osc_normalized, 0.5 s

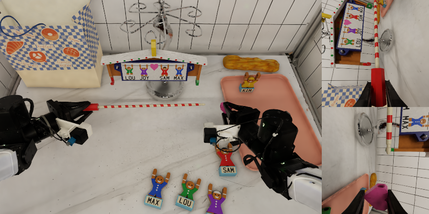R 369 -192 150, 88 34 -34, 36 2 93, 35. L 373 207 156, 64 -72 -26, -39 -2 -92, 20. Camera 4 5 714, 56 -1 -83, -1 -100 1

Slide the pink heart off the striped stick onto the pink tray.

[-0.078, -0.204, -0.159, 0.011, 0.557, -0.005, 1.00, -0.001, -0.001, 0.009, 0.001, -0.010, -0.009, 1.00]
